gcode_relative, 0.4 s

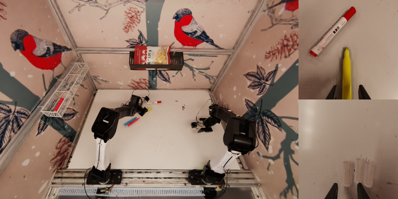R 300 -327 38, -1 32 -95, 99 15 4, 27. L 475 72 46, 47 -51 -72, -72 -69 2, 28. Camera -100 46 874, 64 0 -77, 0 -100 1

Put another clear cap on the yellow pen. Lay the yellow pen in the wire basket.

T1 G91 G1 X-1.1 Y0.2 Z0.1 A0.1 B0.3 C0.0 S27.0
T2 G91 G1 X-1.6 Y-0.1 Z-8.1 A-0.1 B0.1 C0.3 S26.7
